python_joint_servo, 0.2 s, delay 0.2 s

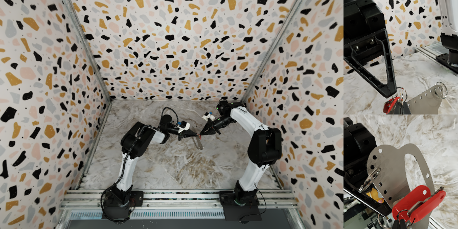R joints 9 105 88 -77 -51 6, 301 -121 179, -18 76 -63, -5 -65 -76, 2. L joints -33 124 64 65 75 6, 296 -81 171, -31 -95 3, -94 30 -18, 2. Camera -144 77 874, 64 -3 -76, -1 -100 3
right.servo_j([0.163, 1.841, 1.532, -1.343, -0.890, 0.098])
right.gripper.move(0.002)
left.servo_j([-0.583, 2.164, 1.112, 1.130, 1.312, 0.102])
left.gripper.move(0.002)

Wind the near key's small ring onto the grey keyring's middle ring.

right.servo_j([0.178, 1.895, 1.568, -1.425, -0.911, 0.040])
right.gripper.move(0.000)
left.servo_j([-0.579, 2.136, 1.068, 1.098, 1.326, 0.190])
left.gripper.move(0.000)
